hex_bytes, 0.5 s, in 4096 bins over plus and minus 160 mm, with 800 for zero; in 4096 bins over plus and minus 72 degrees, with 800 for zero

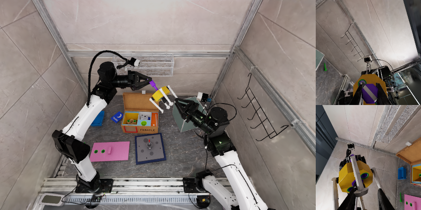R 97 452 398, -69 -6 72, 14 97 22, 32. L -39 396 486, 100 -4 1, -3 -88 -48, 19. Camera 905, 1 76 65, 100 -1 0

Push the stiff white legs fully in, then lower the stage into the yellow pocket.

80481A81C7F9801804C428027FD7F6800800800FFF
